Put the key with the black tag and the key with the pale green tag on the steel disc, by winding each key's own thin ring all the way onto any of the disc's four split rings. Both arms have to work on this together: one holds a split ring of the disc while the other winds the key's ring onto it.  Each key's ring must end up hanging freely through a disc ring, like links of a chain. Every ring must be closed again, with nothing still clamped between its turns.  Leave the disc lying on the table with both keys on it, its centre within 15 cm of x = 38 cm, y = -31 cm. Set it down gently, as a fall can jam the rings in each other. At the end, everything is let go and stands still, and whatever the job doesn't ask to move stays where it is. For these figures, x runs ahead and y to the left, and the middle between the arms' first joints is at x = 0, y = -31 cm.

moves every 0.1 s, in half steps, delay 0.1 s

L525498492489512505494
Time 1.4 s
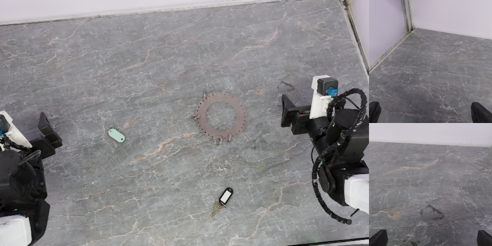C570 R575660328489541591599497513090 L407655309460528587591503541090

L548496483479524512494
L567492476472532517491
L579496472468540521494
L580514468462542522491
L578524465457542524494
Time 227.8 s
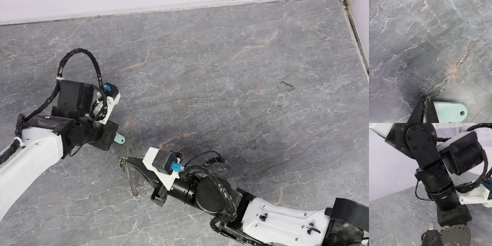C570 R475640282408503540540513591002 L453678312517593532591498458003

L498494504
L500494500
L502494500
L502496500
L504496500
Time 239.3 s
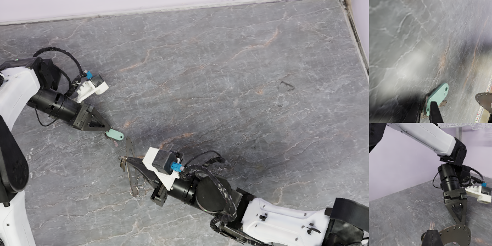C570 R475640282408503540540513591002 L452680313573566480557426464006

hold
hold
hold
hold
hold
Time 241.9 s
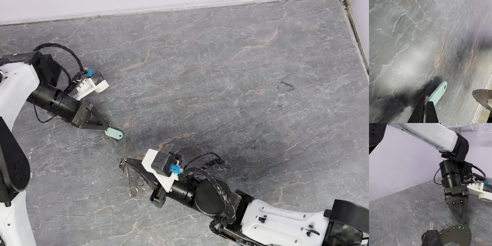C570 R475640281409503541541513590002 L452676314568569477559429463002

R526496499500546500499 L511422469491508549500
R534490503500556502499 L507416467497506554500
R539484508500564504499 L506404462507502555500
R545484510502568504499 L504400458511498553500
R549482515500572504499 L503402450513496552500
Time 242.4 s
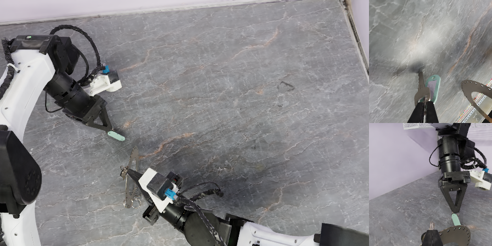C570 R476641276421505561561511578002 L456666308544584468573446459002

R547482517500572504499 L503406448513494548500
R542484520500540502499 L503414446516490544500
R540496518500506500499 L503416446518488542500
R537506516498476496499 L509420445524486539500
R527494511500460500499 L517424447528486539500
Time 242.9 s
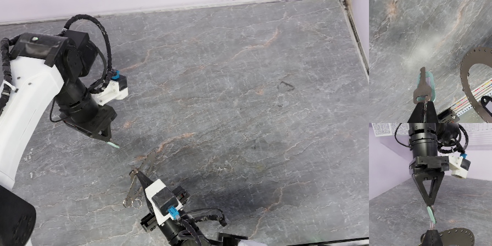C570 R482640276436504577576511564002 L460651298520594474584470455002

R508478501499450506499 L527436452533484535500
R495478489499448506499 L532450465535484530500
R490484483499452506499 L526464476534482523500
R490486481502464504499 L512474497529482515500
R494486481502472504499 L511476507523484508500
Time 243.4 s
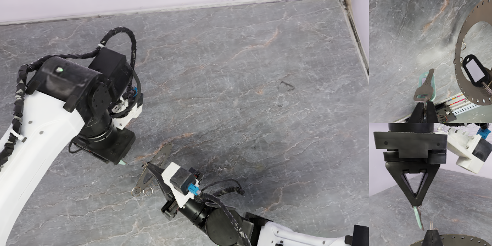C570 R485640279420506560560512579002 L468643286502599485588491453002

R497484486501478506499 L513478509520486504500
R501482492501482506499 L516476504518490502500
R504480498501486506499 L520476502518492500500
R504480498501488506499 L518474504518492500500
R504480496501488506499 L516474506518492500500
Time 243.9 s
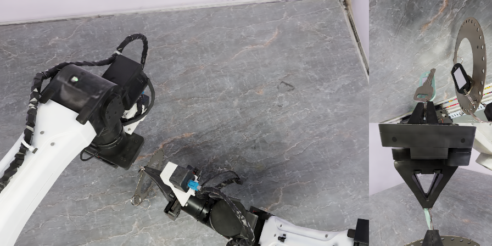C570 R484641277414506550550512586002 L470643284498599488590496456002

R506480497501490506499 L516472506518492498500
R506482499501490506499 L514472505518492498500
R506480499501488506499 L509472507517494496500
R506480501501484506499 L505472511517494496500
R506480499501488506499 L503472512517494496500
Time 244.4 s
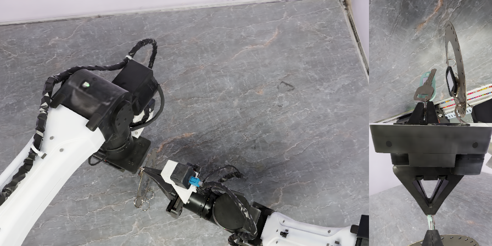C570 R484641277410506544544513589002 L473643283497599489590498457002

R506480497503492506499 L503472512517494496500
R505480494503494506499 L503472512517494496500
R506480499503498506499 L503472512517494496500
R506482499501498506499 L503474512515496495500
R506482499 L503482510512498497500
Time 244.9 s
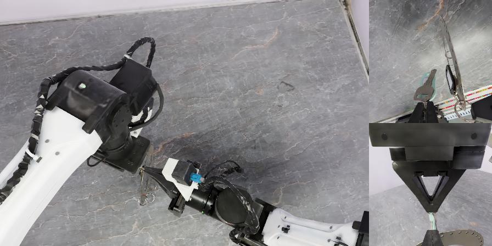C570 R484641277408506540540513591002 L473641283498600492591499458002

R506482501 L503490508506498499500
R504486502 L502498504
R504494502
hold
R502504502
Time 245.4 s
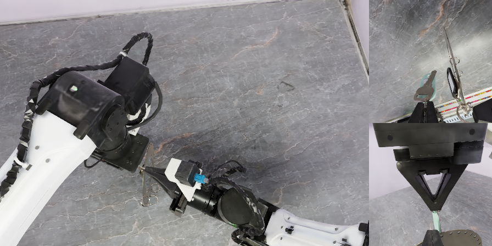C570 R485638277408503539539513591002 L473639284499600496591499459002

hold
hold
hold
hold
hold
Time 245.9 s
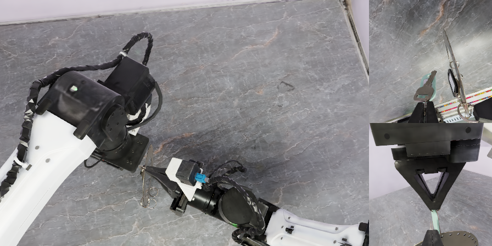C570 R485638277408503540540514591002 L473639284499600496591499459002

hold
hold
hold
hold
hold
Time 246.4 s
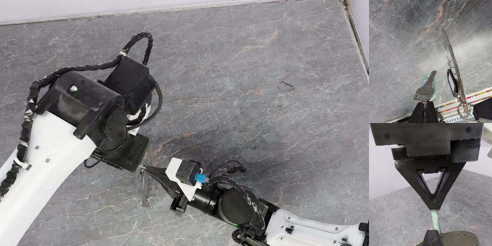C570 R485638277408503540540514591002 L473639284499600496591499459002

hold
hold
hold
hold
hold
hold
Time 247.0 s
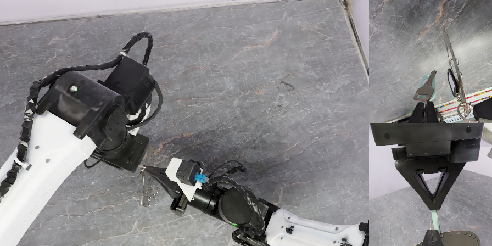C570 R485638277408503540540514591002 L473639284499600496591499459002

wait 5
L472510499
L444518499
L446518497
R498500500500508498499 L438518496
R498500500500516498499 L438518498511506495500
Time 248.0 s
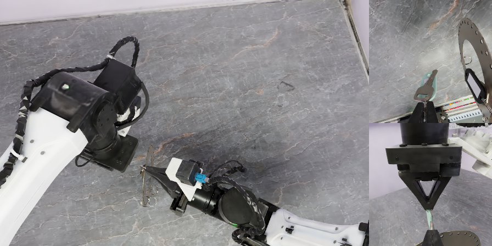C570 R485638277408503540540514591002 L467643284497600491592499461002

R500500500500516498499 L450514497510506497500
R500498500502528500499 L448524501510504497500
R502496504502540500499 L449536505510506497500
R501496506502536500499 L458534500508506497500
R503496512502544500499 L457540504508504497500
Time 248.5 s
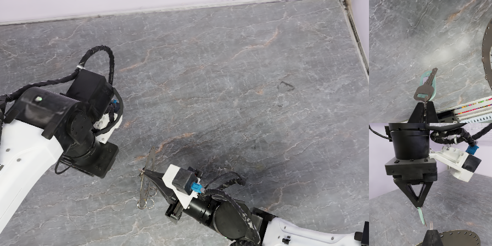C570 R484639275413504549549513586002 L456650282498600491592499461002

R506500521500550500499 L461548506512506497500
R505504515500542498499 L468538503510504497500
R507506515500514498499 L470546503510504499500
R510506519500490498499 L475552508512504497500
R505506511500482498499 L480544504510504499500
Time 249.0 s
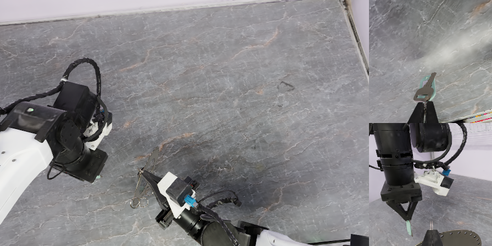C570 R483638276422502563563513577002 L449660281499600491592498460002

R504506502500470498499 L494538523510504499500
R499500488500456500499 L509534547512504499500
R498494484502454500499 L515544554508502499500
R498490484502460502499 L517546554506502501500
R492490475502468502499 L518538544506502499500
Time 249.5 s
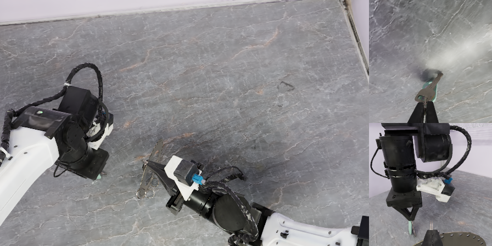C570 R486640281414505551551513585002 L448669286497600493591499459002

R493492473502476502499 L517526536506502499500
R496492478502484502499 L517518534508500497500
R499492486502492502499 L513512527506500497500
R501492490 L512512521
R503492492 L512512519
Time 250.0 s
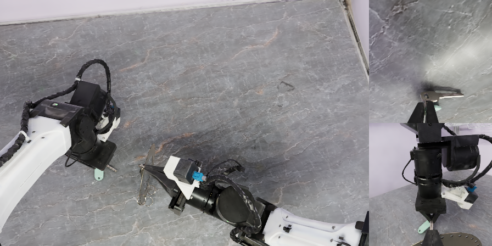C570 R484639278409505540541514590002 L450674291498600494591500459002

R504492496 L512512517
R504494498 L511510515
R502494500 L511508513
L509508515
L511508515
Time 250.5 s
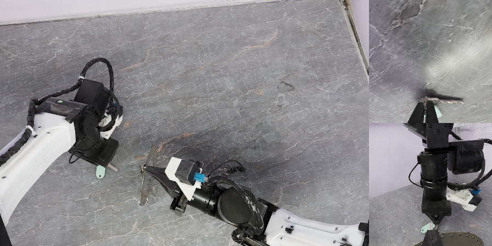C570 R485639277408504540540514591002 L451676293498600494591500458002

L511510515
L509506511
L507504509
L506502505
L506500505
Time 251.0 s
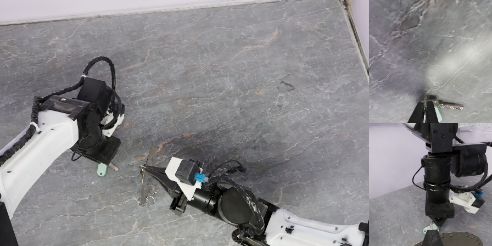C570 R485638277408503540540514591002 L452677295498600495591500458002

L506500505
L506500505
L506500505
L504500502
hold
hold
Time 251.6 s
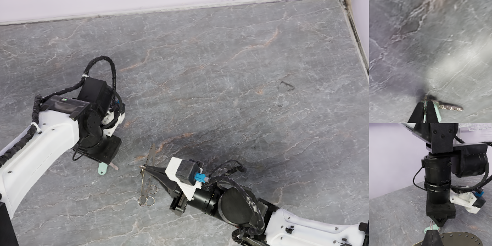C570 R485638277408503540540514591002 L452677295498600496591500459002

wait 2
L500502498
L500504498
L500504498
L500506498
L500506496
L500506496
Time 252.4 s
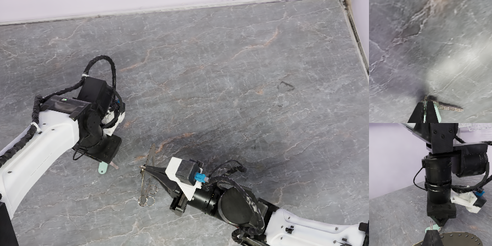C570 R485638277408503540540514591002 L452677296498600497591500459002

L501506494
L499506494
L499506494
L499506494
L499506494
L499504494
L498502496
hold
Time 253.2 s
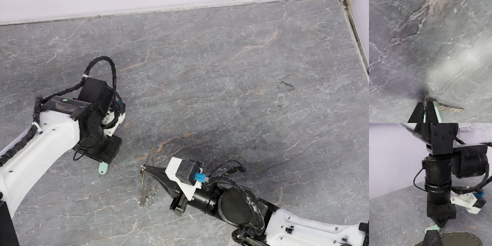C570 R485638277408503540540514591002 L452678296499600496591500459002

hold
L500502498
L500504498
L500504498
L500506498
L498506498
L500506498
L500506498
L500506498
L500506498
L500506498
L500506498
L500506498
L500502498
L500498498
L500500498500500500505
L500500498500500500505
L500500498500500500505
hold
L502494504
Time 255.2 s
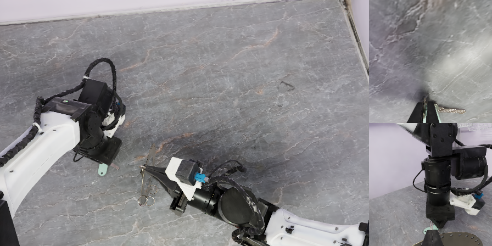C570 R485638277408503540540514591002 L452679295498600496591500459003

L501494506502500500505
L501494506502500500505
L501494506
L502494504
L501494506
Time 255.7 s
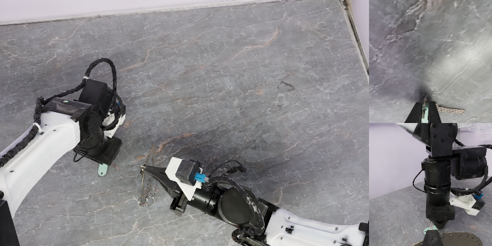C570 R485638277408503540540514591002 L452679295498600495591500459006

L501494506
L500494504
L500496502
L498496500
L500496500
L500494502
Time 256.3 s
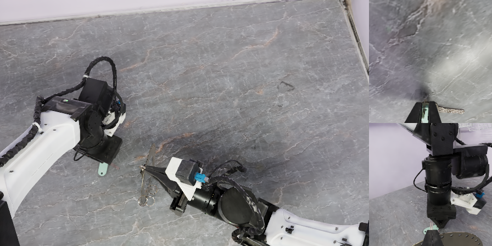C570 R485638277408503540540514591002 L453678296499600496591500459006

L500494502
L500494502
L500494500
hold
hold
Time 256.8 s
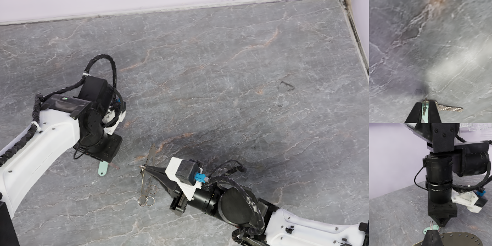C570 R485638277408503540540514591002 L453677296499600497591500459006

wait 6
L498500500
L498500498
L496500496
L498500496
L498500496
L498500496
L498500496
L498500496
L498500496
L498500496
hold
hold
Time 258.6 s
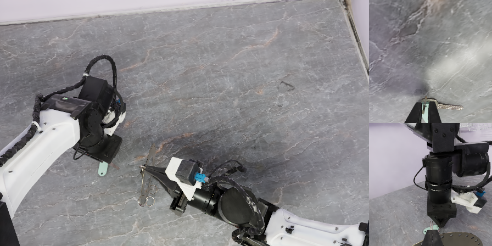C570 R485638277408503540540514591002 L453677295498600496591500459006

hold
L500496504
L500496504
L500496504
L500496504
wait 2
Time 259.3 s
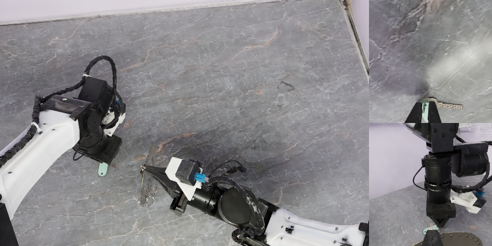C570 R485638277408503540540514591002 L453677295498600496591500459006

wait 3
L500500500
L500500500500500500495
L500500500500500500495
hold
hold
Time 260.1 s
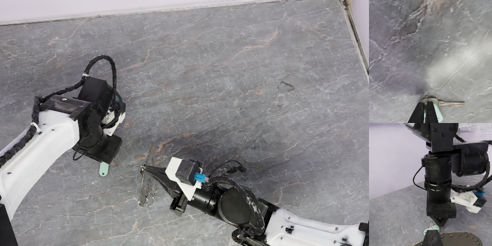C570 R485638277408503540540514591002 L453677295499600496591500459002

hold
L500500498500500500505
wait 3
R500500500515500493499 L500474498
R500500500529500487499 L502450498
R498502500542500482499 L504428496
R498502500548500479499 L506414499
R498502500551500477499 L511412493
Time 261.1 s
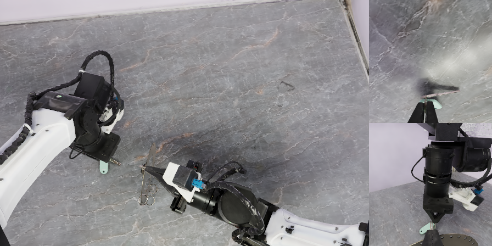C570 R485638277408503540540500592002 L453670296499600498591500459002

R496502502552500477499 L514416483494500501500
R496502502552500477499 L516422475492498501500
R494504501552500477499 L517422472492498503500
R494504503552500477499 L521424468492498501500
R492506503552500477499 L523422468494498501500
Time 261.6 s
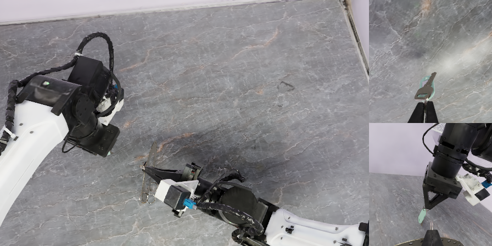C570 R485639278409503541537467587002 L456655295499600499591501458002

R489506505552500477499 L530428463494496501500
R487508505552500477499 L534432459494496501500
R485508507554500477499 L544444456494496501500
R485504509552500479499 L546456458494496501500
R485498507540500486499 L535470467494494501500
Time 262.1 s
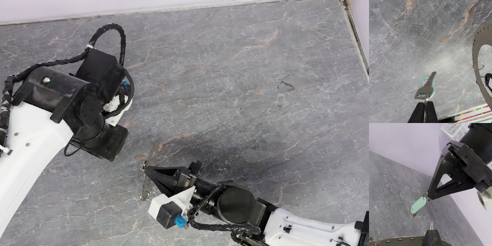C570 R485640278409505541529437572002 L464643290498600499590501456002

R485494507535500489499 L531480473494494501500
R485494507531500491499 L528484477496494500500
R485496509529500493499 L530486479496494500500
R487498509525500494499 L530488483
R487498507520500496499 L525488486
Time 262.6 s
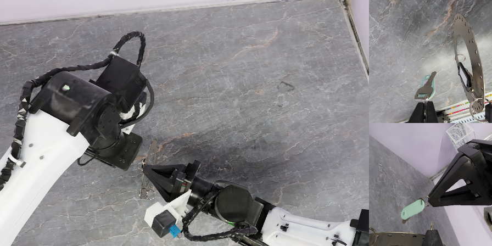C570 R484641278409504541523422558002 L470640286498600497590501457002

R485496509529500491499 L515492491
R483496508537500488499 L509496495
R481498512546498484499 L504496496
R481504512550498481499 L504496498
R481506512552498479499 L504496498
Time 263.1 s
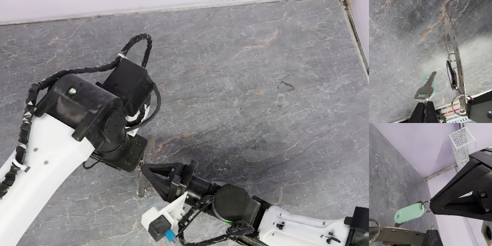C570 R483641279409504541515411542002 L472640285498600497591501458002

R483502512554500481499 L504496498
R485500511539500488499 L504498498
R487498509525500494499 L502502498
R489494507514500499499 L502506498
R491492507508500501499 L502508500
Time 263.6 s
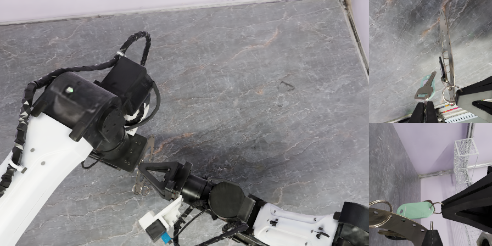C570 R481642280409504541505402520002 L472638284499600497591500459002

R491494507 L502508500
R491496507 L502506502
R491498505
R496502504
hold
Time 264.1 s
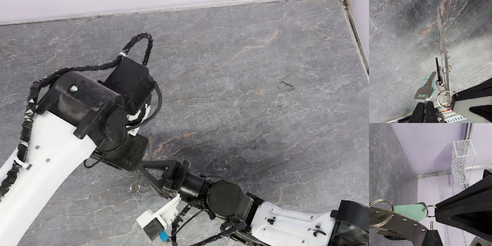C570 R480642281409503541505402518002 L473639284498600496591500459002

hold
hold
hold
hold
hold
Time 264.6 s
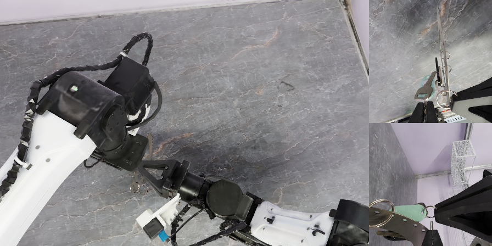C570 R480641281409502541505402517002 L473639284498600496591500459002

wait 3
R498502502
R493502505
R491500507
R491496507
R494498503
R494502501
R494508501
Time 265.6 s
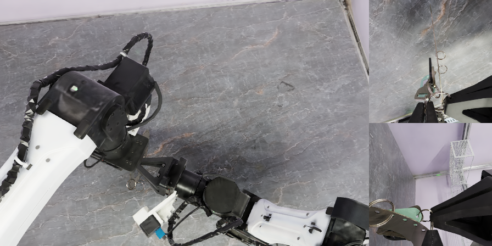C570 R479640282409501541507402517002 L473639284498600496591500459002

R492506503
R492506503
R492506503
R494506501
R496506502 L504500498
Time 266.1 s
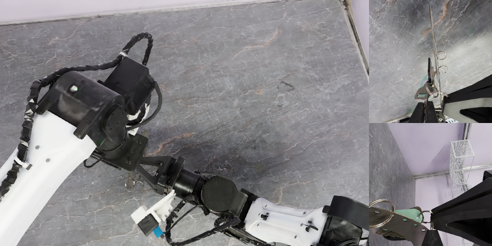C570 R478640283409501541507402517002 L472639285497600497591501459002

R496506500 L504500496
R496506500 L504500496
R496506500 L504500496
R496506500 L504500498
R498506500 L504500496
R498506500 L504500496
R500506500 L506500497
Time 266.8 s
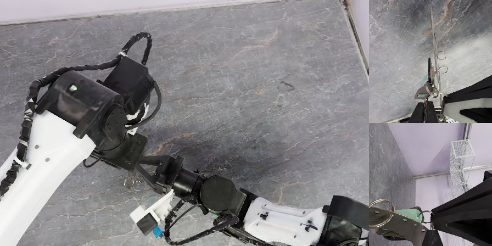C570 R477640283409501541506402517002 L472639285497600497591502459002

R500506500 L506500497
R500506500 L506500497
R500504500 L506500497
L506500497
R500508500 L506500497
R500512498 L506500497
R500514498 L506500497
R500518498 L504500496
R502522498 L506500497
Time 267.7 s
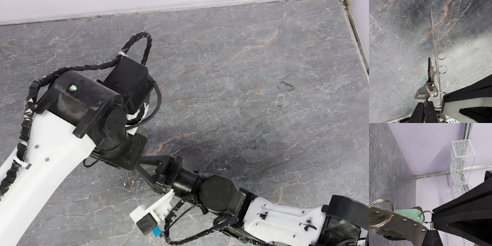C570 R477641283409501541507402517002 L472639285497600497591502459002

R502524496 L506500497
R502528496 L506500497
R505530494 L507500495
R505530494 L507500495
R505530494497500494499 L509500495
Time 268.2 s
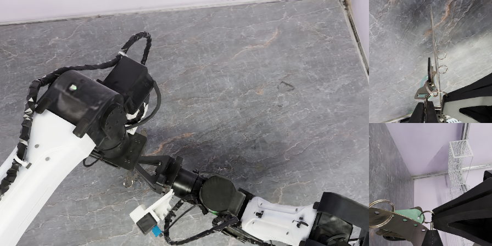C570 R477641283409499541509402516002 L472639285496600497591502459002

R505530494497500494499 L509500495
R505530494497500494499 L509500495
R505530494495500493499 L509500495
R505530494495500491499 L509500495
R505530494495500491499 L509500495
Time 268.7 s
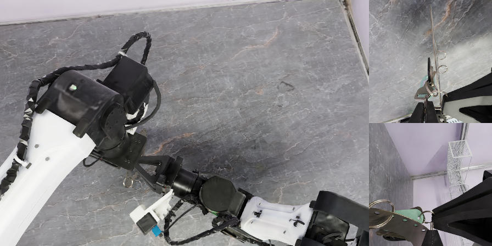C570 R477641283409498542509402515002 L471639285496600497591502459002

R505530494495500491499 L509500495
R507532493495500491499 L509500495
R507534493495500491499 L509500495
R507536493495500491499 L509500495
R509538491495500491499 L509500495
R509538491495500491499 L509500495
R509542489495500491499 L509500495
R509540489495500491499 L509500495
R509540491495500489499 L509500495
